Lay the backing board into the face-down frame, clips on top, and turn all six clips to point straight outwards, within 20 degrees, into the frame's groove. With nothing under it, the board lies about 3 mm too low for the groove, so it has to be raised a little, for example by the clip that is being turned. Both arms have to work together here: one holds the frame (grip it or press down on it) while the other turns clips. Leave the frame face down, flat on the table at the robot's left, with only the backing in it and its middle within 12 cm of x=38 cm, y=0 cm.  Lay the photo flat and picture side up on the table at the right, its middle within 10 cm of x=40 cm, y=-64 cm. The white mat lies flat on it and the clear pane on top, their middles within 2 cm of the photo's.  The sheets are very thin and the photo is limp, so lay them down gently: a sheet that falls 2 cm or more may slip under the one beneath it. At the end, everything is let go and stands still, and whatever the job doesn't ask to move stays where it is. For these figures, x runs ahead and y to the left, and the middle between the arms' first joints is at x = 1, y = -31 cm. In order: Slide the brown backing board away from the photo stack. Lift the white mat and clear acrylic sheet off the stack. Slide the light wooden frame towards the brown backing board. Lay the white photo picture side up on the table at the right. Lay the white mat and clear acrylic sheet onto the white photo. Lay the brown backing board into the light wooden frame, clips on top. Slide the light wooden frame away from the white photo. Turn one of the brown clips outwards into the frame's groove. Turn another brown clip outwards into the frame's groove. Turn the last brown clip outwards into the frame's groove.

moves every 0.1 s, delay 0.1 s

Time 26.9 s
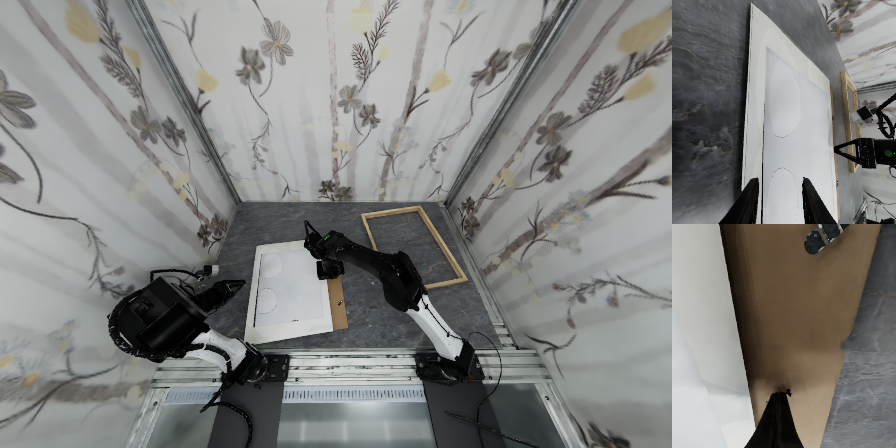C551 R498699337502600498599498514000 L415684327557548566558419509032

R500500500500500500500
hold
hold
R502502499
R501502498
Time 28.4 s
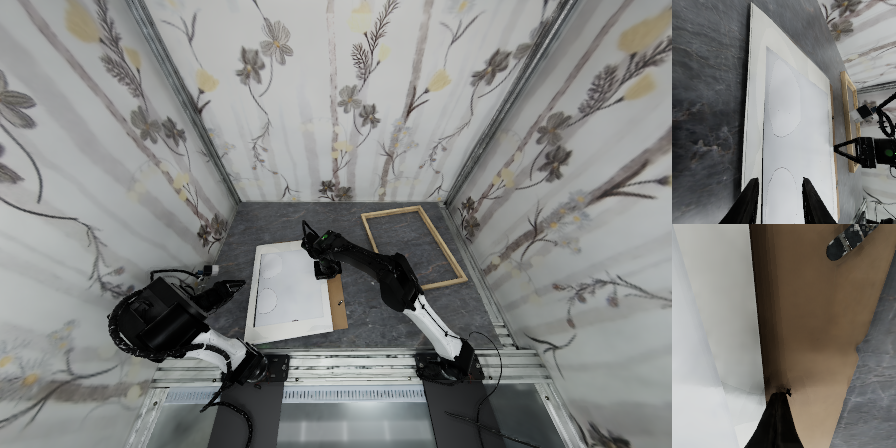C551 R495698337501600499599499514000 L415684327557548566558419509032

R499504496
R499503497
R500502498
hold
hold
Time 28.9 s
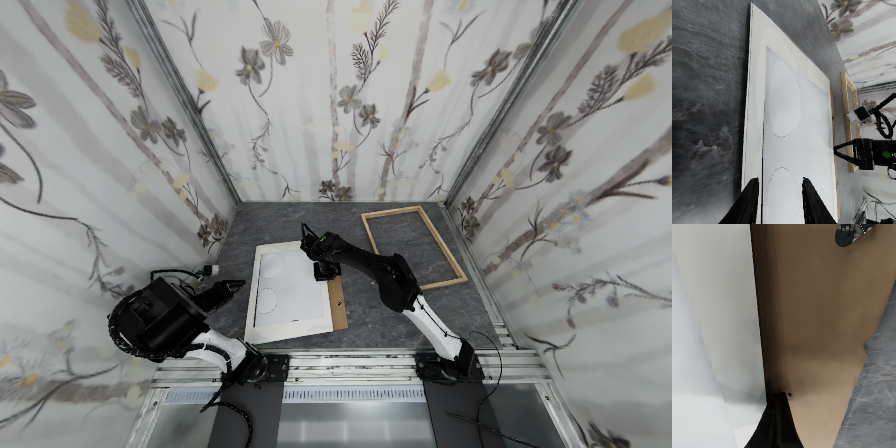C551 R495699336502600498599498514000 L415684327557548566558419509032

hold
L500503499
L500506498
L500507498
L500509498
L500511498
L500512498
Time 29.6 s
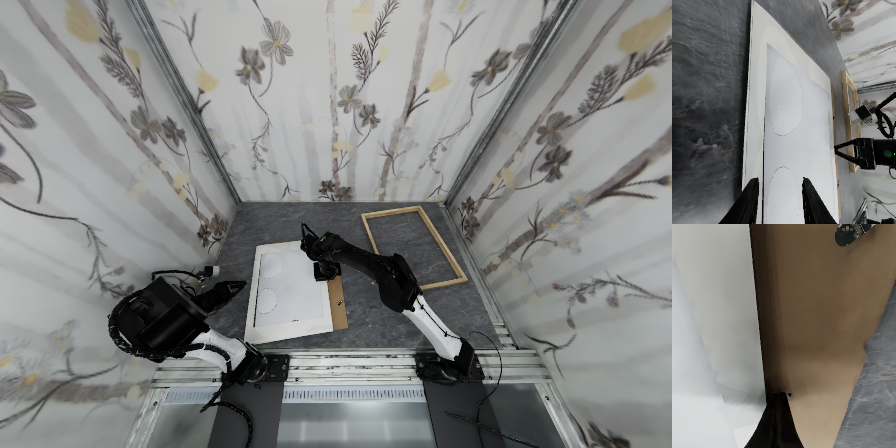C551 R495699336502600498599498514000 L416685326557548566557419509032

L499512498
L498512498
L498511498
L498511497
L498512497
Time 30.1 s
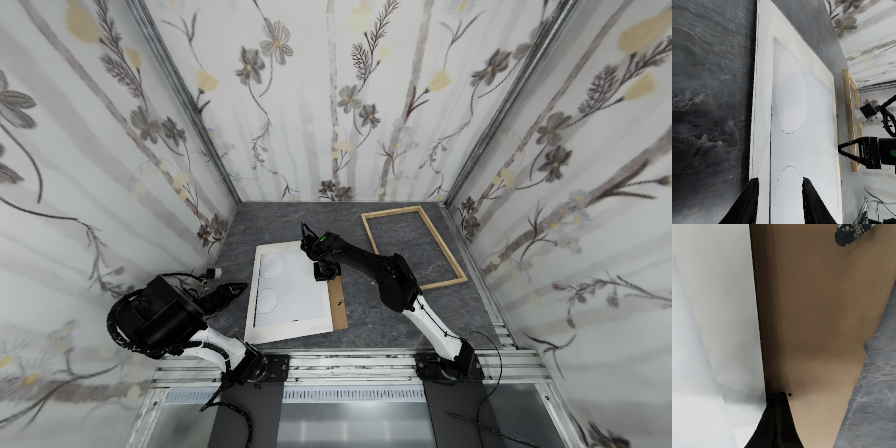C551 R495699336502600498599498514000 L417688326558548566557418510032

L498511497
L499512497
L499512497
L499511498
L498511498
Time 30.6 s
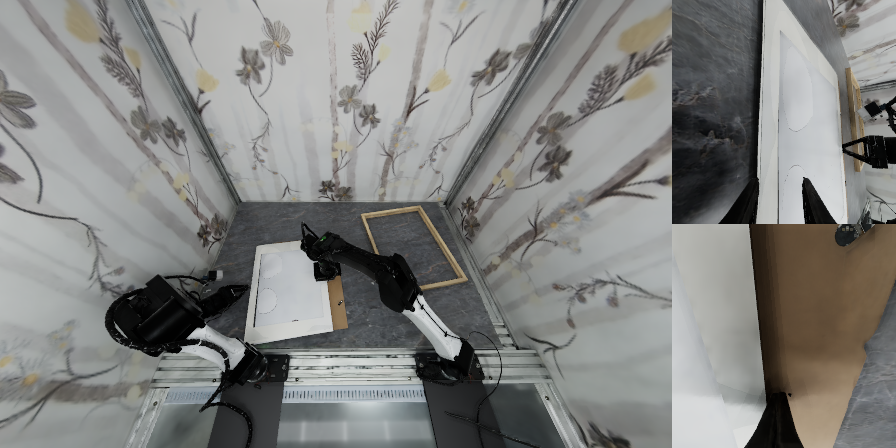C551 R495699336502600498599498514000 L417691325558548566557418509032

L498511498
L498512498
L498512498
L498512499
L497512499
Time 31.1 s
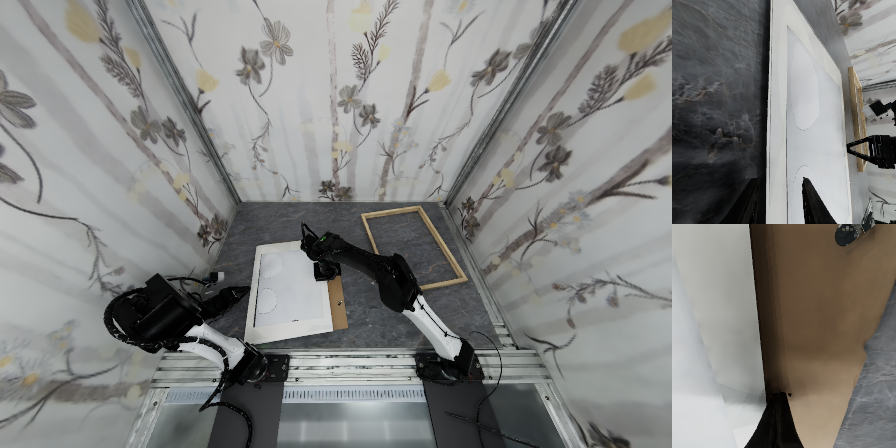C551 R495699336502600498599498514000 L417694325558548566557418509032

L498512498
L498512498
L498512498
L498514498
L500500500500500500500
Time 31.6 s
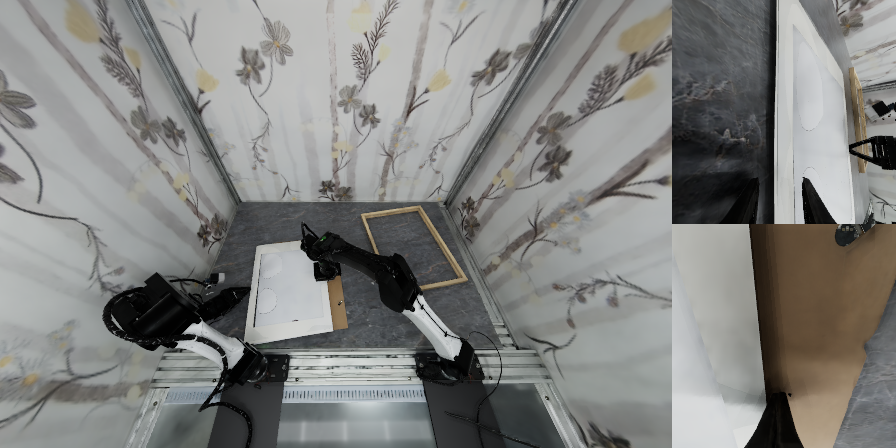C551 R495699336502600498599498514000 L417696325558547567556418509032

L500500500500500500500
hold
hold
L503501500
L508501500499500502500
L511502500
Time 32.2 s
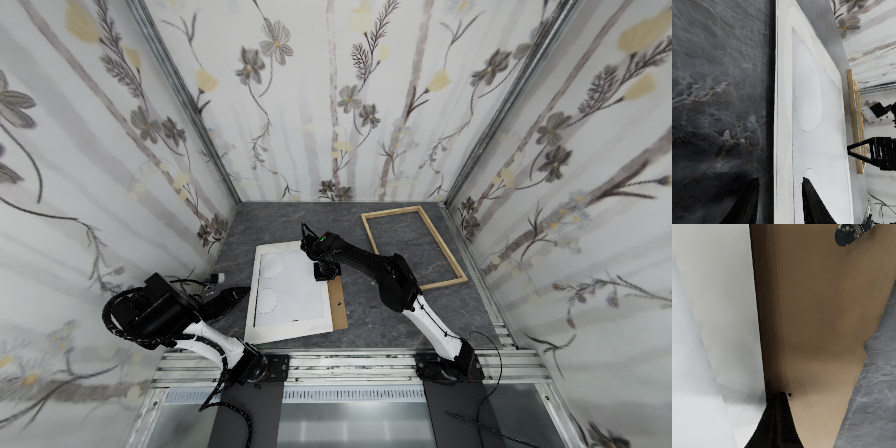C551 R495699336502600498599498514000 L417696325558546568555417509032

L513502501499501502500
L512502502
L511501502
L508497502499500499500
L506493502499500494500
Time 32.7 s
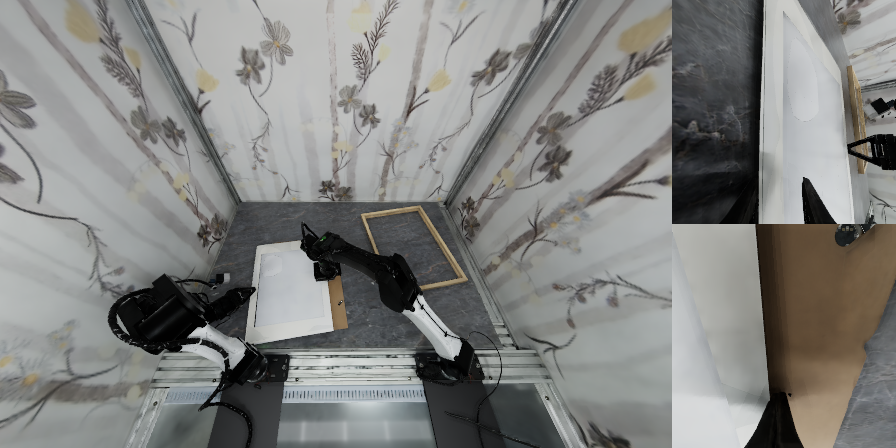C551 R495699336503600498599498514000 L422696325557546567556418509032

L504487502500500489500
L504482502501500485500
R498500500 L504476503503500483500
R498500500 L506473503505500482500
R498500501 L506469503505500481500
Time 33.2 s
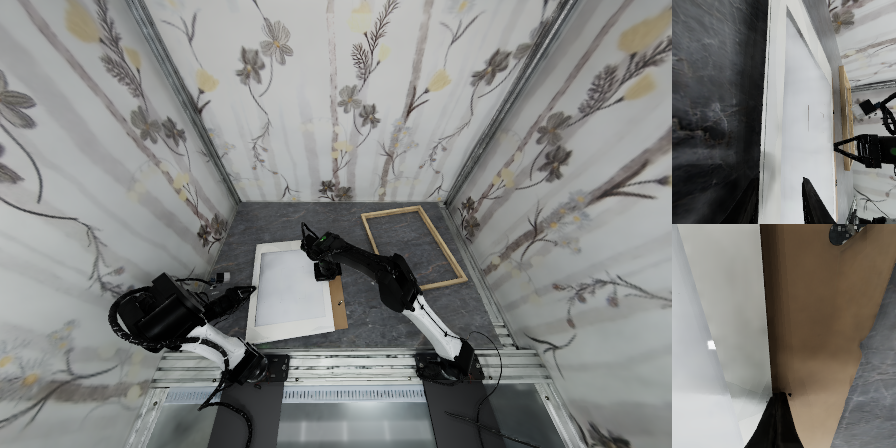C551 R496699336503600498599497514000 L423693325562543566549413510032

L506468503505499480500
L506467502505499480500
L506466502505498480500
L504473502504497484468
L502480502503497488468
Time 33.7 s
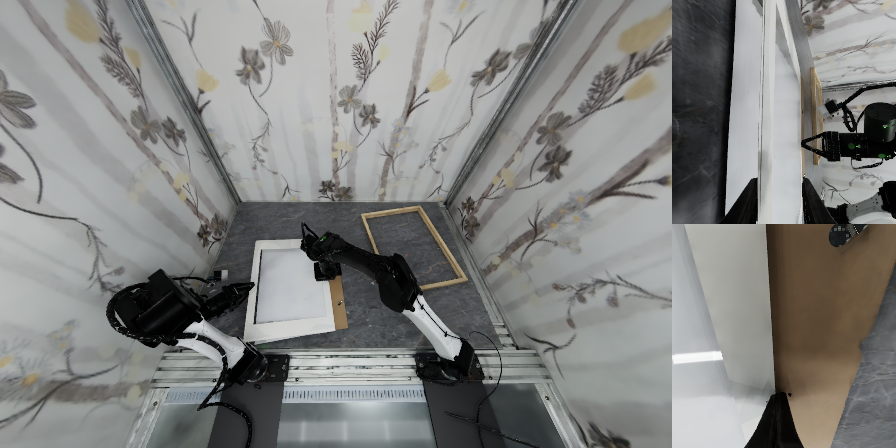C551 R496699336503600498599497514000 L425684325569529566534406506022

L500487502502497492488
L498493502502498496500
L497496502
L496497502
L496498502
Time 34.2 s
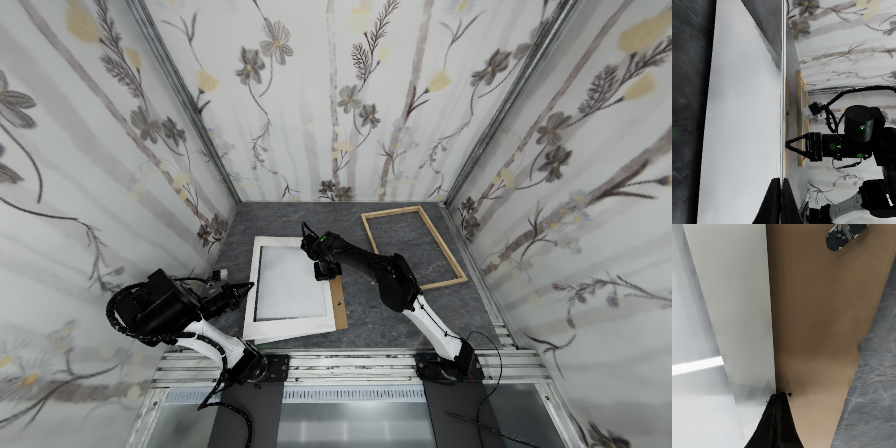C551 R496699337503600499599497514000 L426681325570523567527404505002

L497498502
L498498501
R501500498 L499498501
R501500498 L499498501
R502500499
R502500499
R502500499
R501500499
R502500499
R502500499
R501500499
R501500499
hold
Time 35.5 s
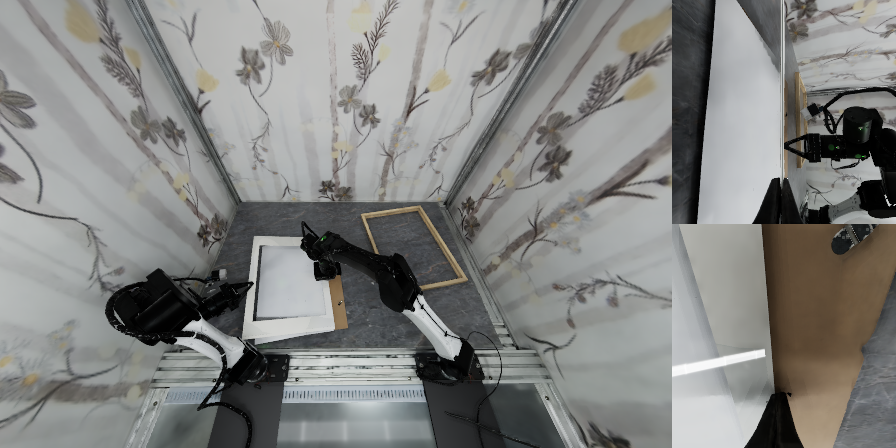C551 R495699337502600499599498514000 L426680326570522568526404505002

hold
hold
hold
R512492502501500500525
R524483503500500500525
R526480503500500501517
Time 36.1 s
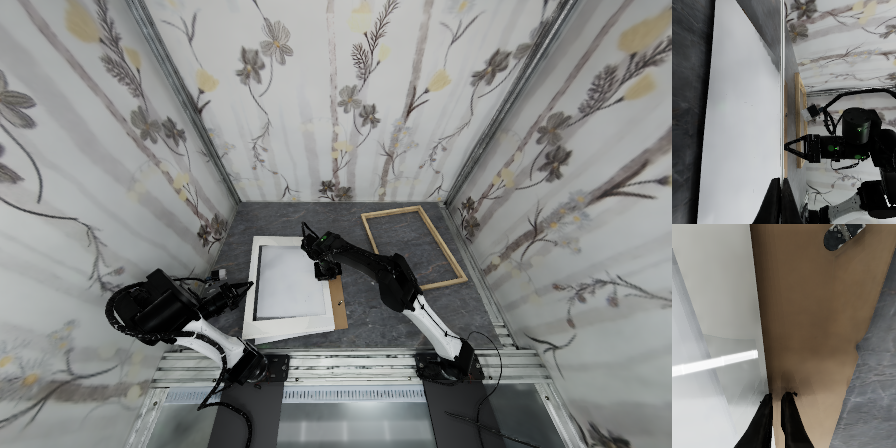C551 R498699336505600498599496513016 L426680326570522568526404505002

R527476505501498504512 L501490503499499502498
R532477508502497504511 L502480506499499505498
R533482507502497503506 L503476507499499507498
R535487509502496503500 L505475506499499506498
R537491508502496503500 L507479506496498504498
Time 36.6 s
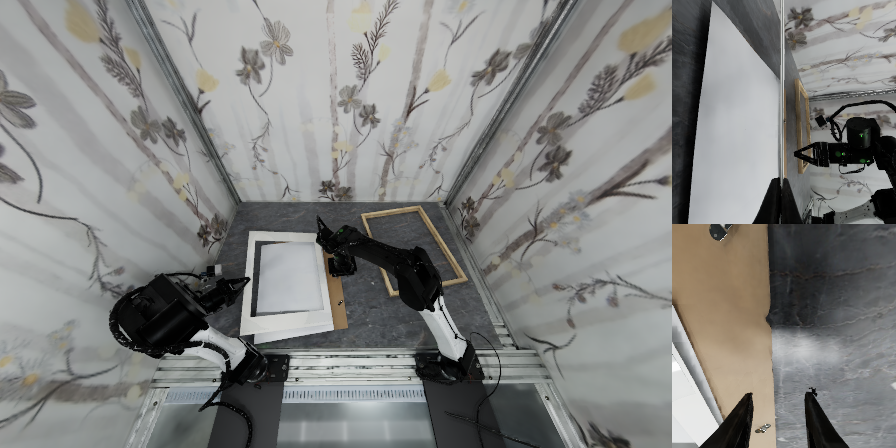C551 R511691337504600497599496513036 L424673328566525571532405504002

R538493506502495503500 L507482506495498503498
R540493508502495503500 L506480508496497504498
R539493509502495503500 L505481510496496504498
R538495508502495503500 L504483511496496504498
R540498507502495503500 L503483514496494504498
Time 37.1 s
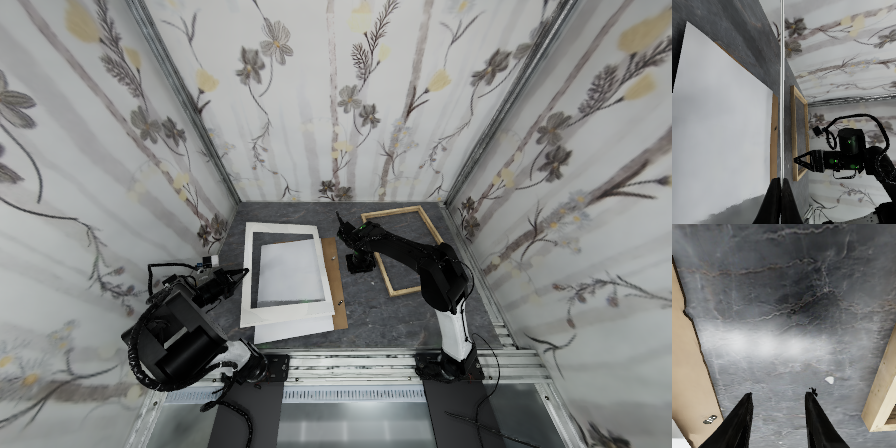C551 R527688340503600498599497515036 L426662331563528573535406506002

R541501505502496503500 L501483518496493504498
R540501505502496503500 L500483519497492504498
R539502506502496502500 L498481523498490504498
R539503507502496502500 L497480525499488503498
R539504506502496502500 L496479526500488503498
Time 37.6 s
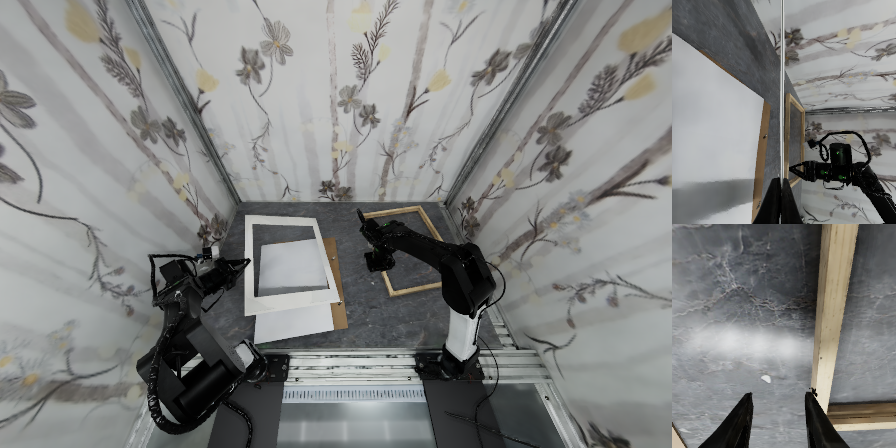C551 R545688341502600498599498515036 L429654336558531575534407512002

R526503504501496502500 L494473531501485504498
R512501502502496502500 L493467535502483504498
R501501501502496502500 L491471530504485505498
R498501498501496502500 L489463531506483506498
R499501497501497501500 L487455534509482506498
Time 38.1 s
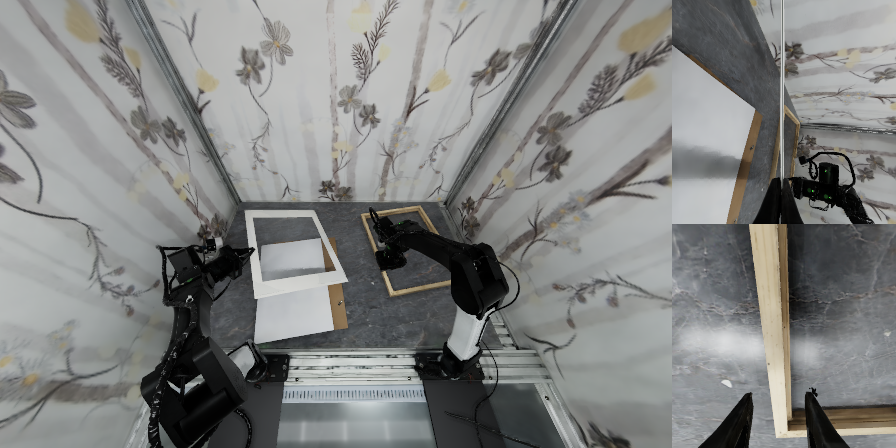C551 R554689344502600499599499516036 L432648343552534579527407523002

R499501497 L489446535512480506498
R499500497 L488439533516478505498
L485437527519476502498
L484434523521475500498
L482432518525474498499
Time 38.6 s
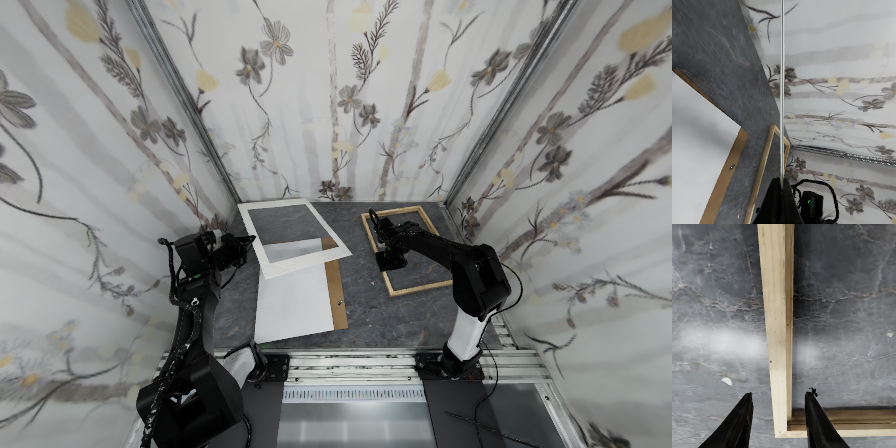C551 R553689343501600500598499518036 L433639350539533586520406527002

L483432514527474497498
L483433510528474496498
L483434507528474494499
L482433505529473493498
L482430502531472493499
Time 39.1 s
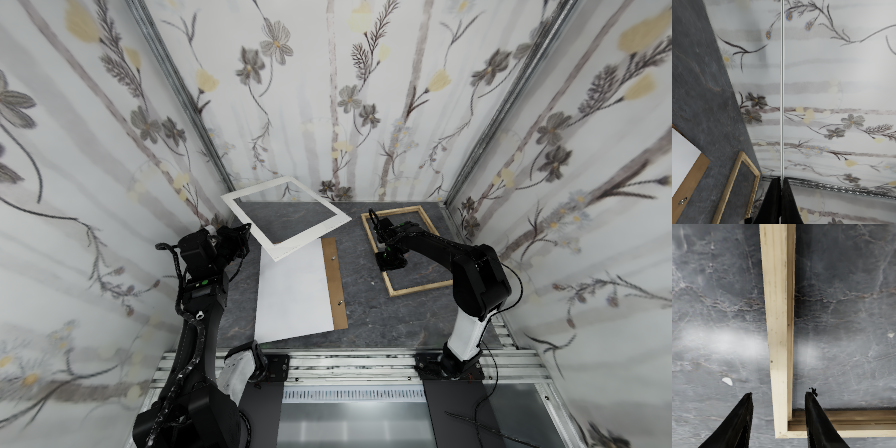C551 R553689343501600500598499519036 L433627353521518596506402517002

L481427500532472492498
L480424497533471492499
L479433495529476494499
L480433492529476494498
L480432490529477494499
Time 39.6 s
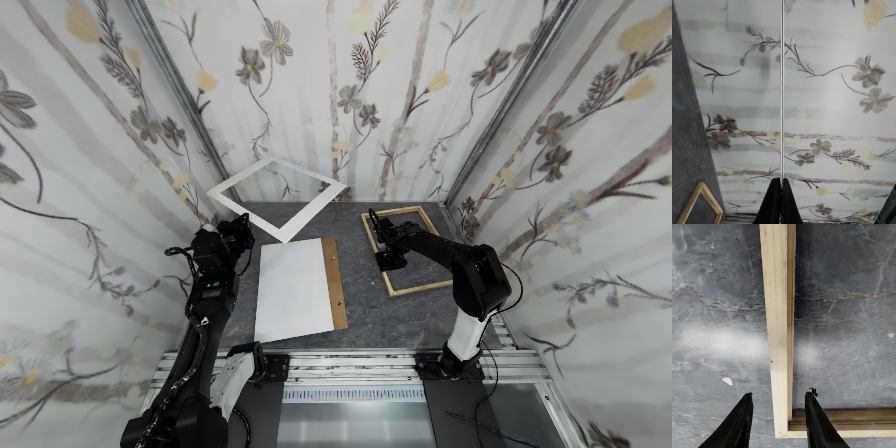C551 R553689343501600500598499519036 L432618356501504600494400504002

L484431489530478495499
L484434488528482496499
L483435487527483496498
L483436487526484496499
L486436487526485496499
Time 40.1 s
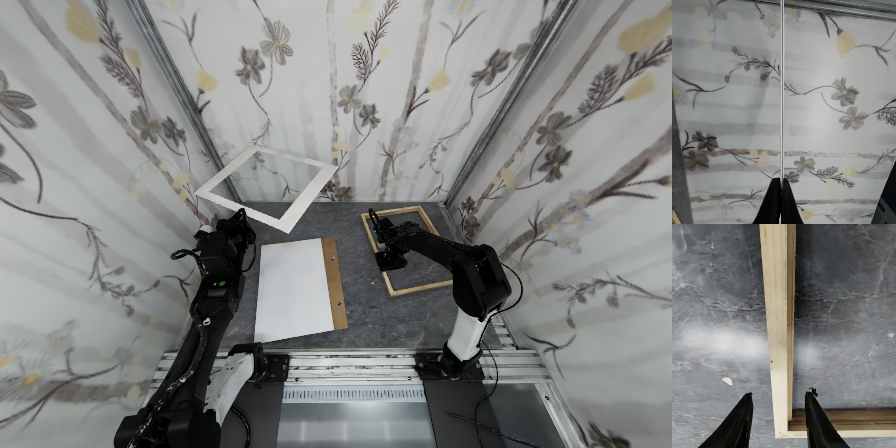C551 R553689343501600500598499519036 L431613356487497599490401496002

L487434487527485496499
L487433487527486496499
L487432486528486496498
L487434485527487496498
L488438484525488497499
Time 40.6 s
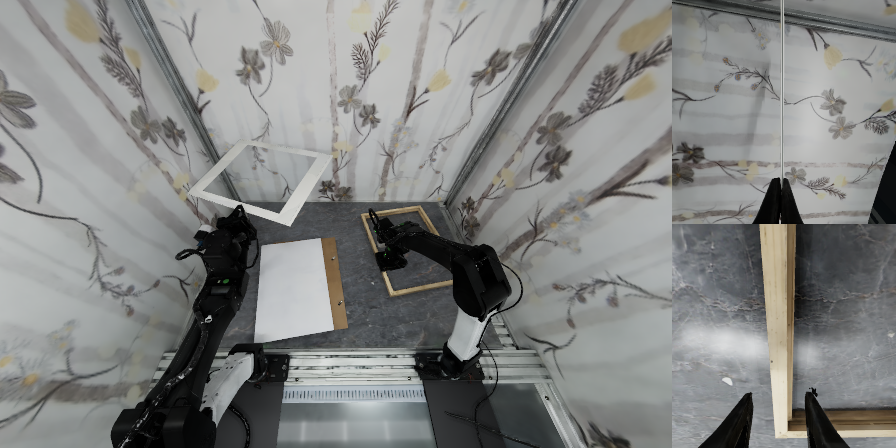C551 R553689343501600500598499519036 L430610357479492598488401490002

L489441484524490497499
L490444484523491497499
L491445485523492498499
L491445485522492498499
L491449485521493498499
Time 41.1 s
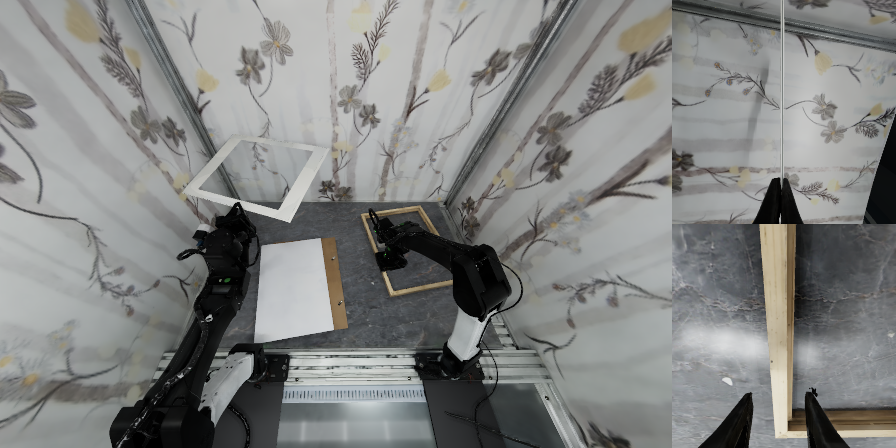C551 R553689343501600500598499519036 L429607356475488596488402485002

L492458487518494498499
L494469489514496499499
L497478491511498499499
L499482493509499500499
L500486495507500500499
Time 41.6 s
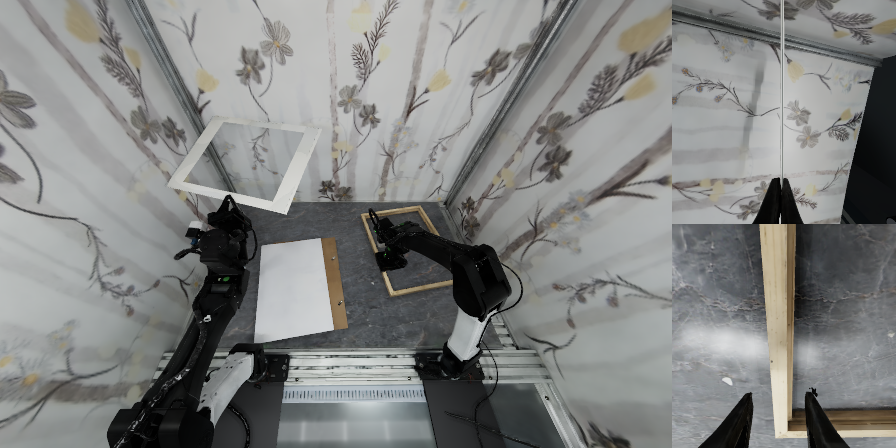C551 R553689343501600500598499519036 L427598354469477592488405472002

L501492497504501500499
L502497498
hold
L501502500
L501503501
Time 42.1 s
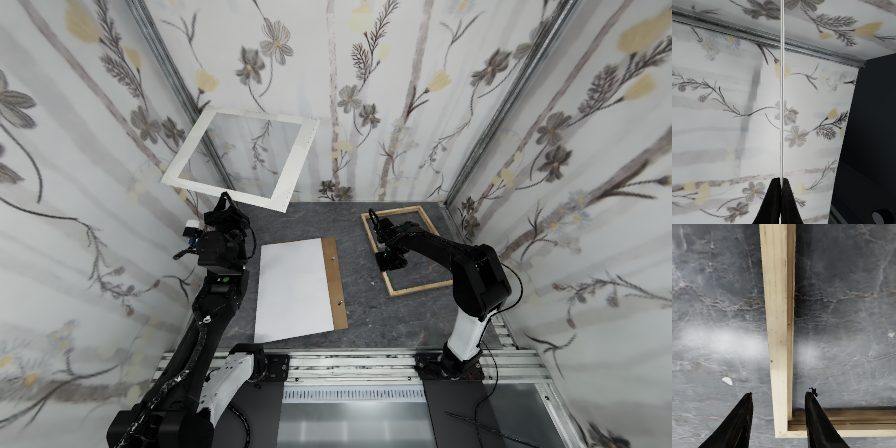C551 R553689343501600500598499519036 L427594353469471591488407466002

L501503502
L502504502
L501504502
L501504502
L500503502
L500504501
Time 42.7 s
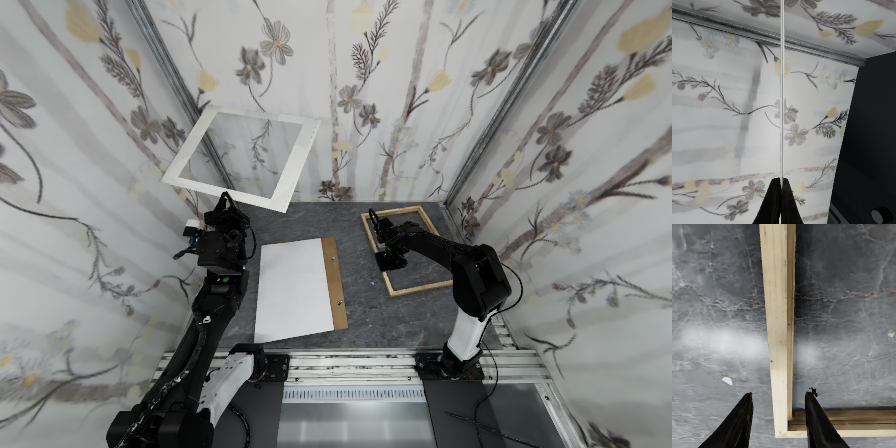C551 R553689343501600500598499519036 L427594353470471591488407466002

L500503501
L499504501
L499503501
L499503501
L500502501
hold
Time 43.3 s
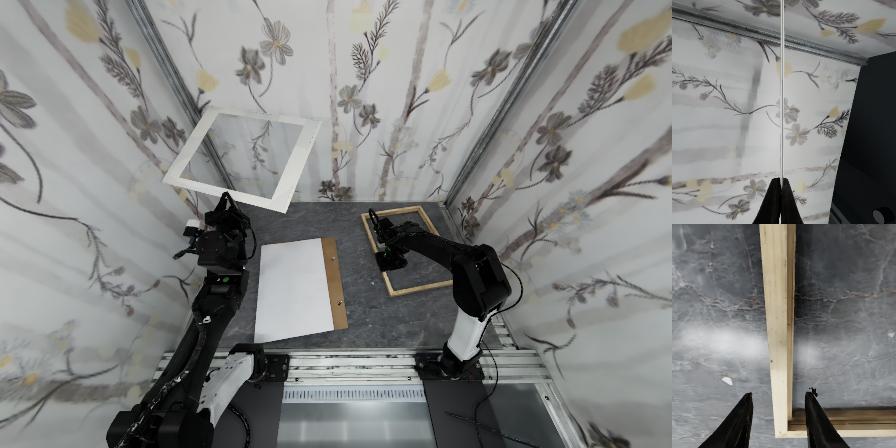C551 R553689343501600500598499519036 L427594353470472591488406467002

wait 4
R500507502
R499512504
R498516505500499500500
R498514506
R498517505
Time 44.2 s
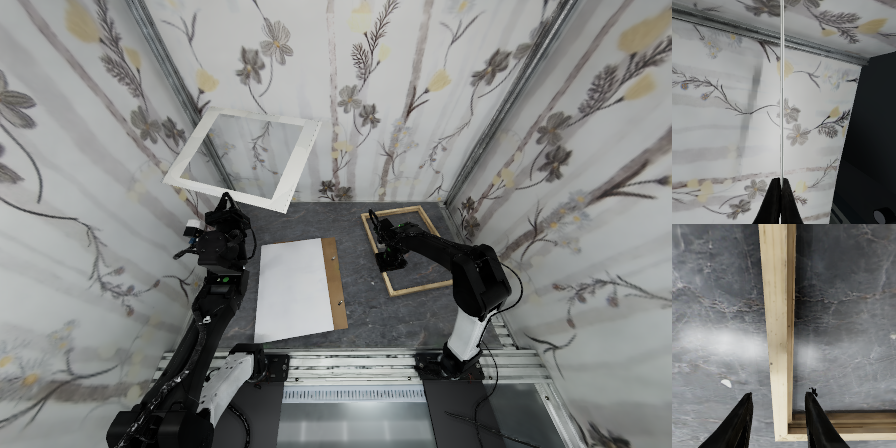C551 R553690343500600500598500519036 L427595353470472591488406468002

R499519505
R499521504
R499521504
R499520505498498500500
R499518505
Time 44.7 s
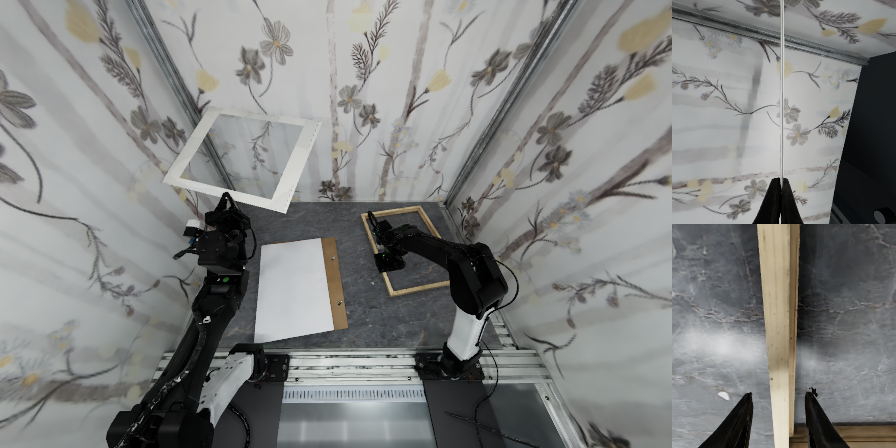C551 R553693344500600500598500519036 L427595353470472591488406468002

R499515504
R499512503
R500511503
R500511503
R501509502
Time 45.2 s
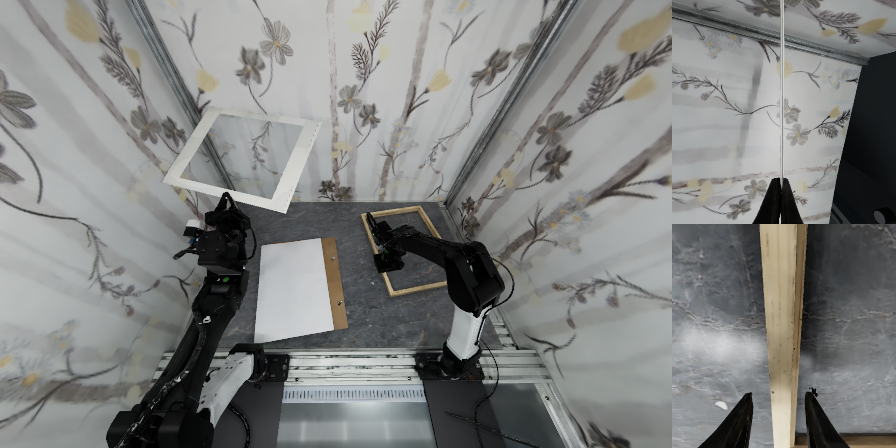C551 R552695344500600500598500520036 L427595353470472591488406468002

R500505501
hold
hold
hold
hold
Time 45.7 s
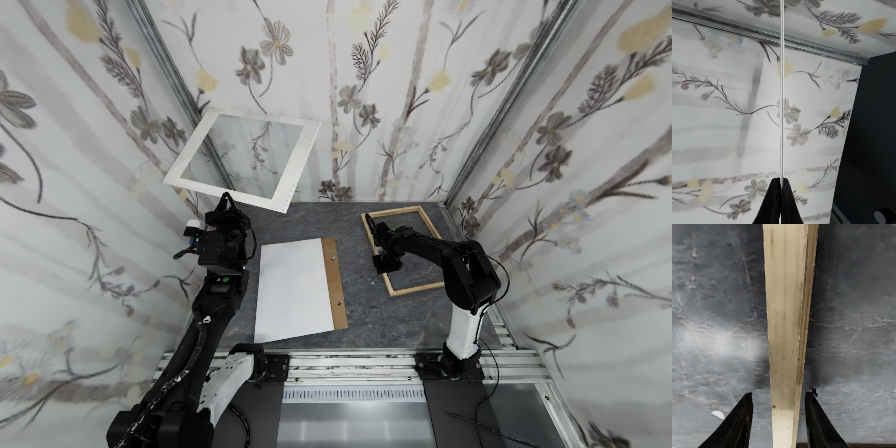C551 R552697344500600499598500521036 L427595353470472591488406468002

R501500500500500500464
R500500500500500500464
R500500500500500500486
R499500500500500500487
R499500500500500500487
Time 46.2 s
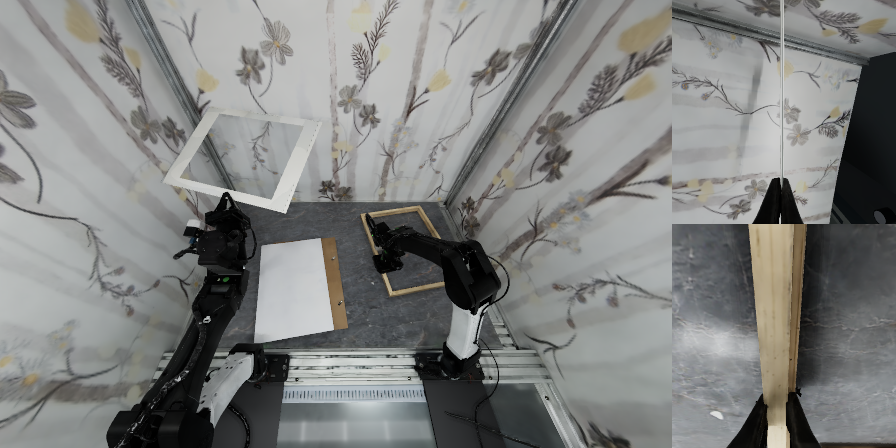C551 R552697345500600499598500521014 L427595353470472591488406468002

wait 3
R487500492500501500490
R475500484500503500490
R471500481500503500490
R466500476500504500490
R466500474500506500490
R471500477500507500490
